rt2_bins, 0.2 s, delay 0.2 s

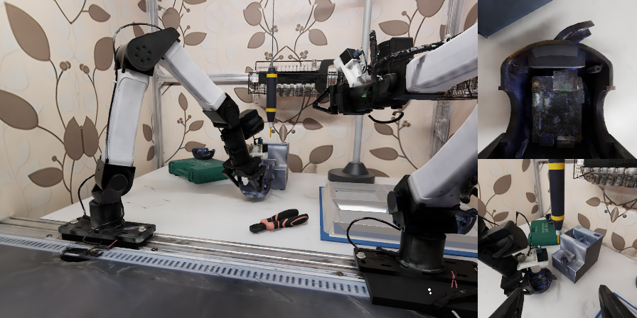R 273 -153 289, 68 72 -14, 72 -69 -2, 66. L 323 57 49, 37 -19 -91, -47 -88 -1, 76. Camera -508 -114 287, 96 23 -18, 24 -97 0

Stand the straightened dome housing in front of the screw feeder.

0 128 128 128 128 128 128 81 128 128 128 128 128 128 0
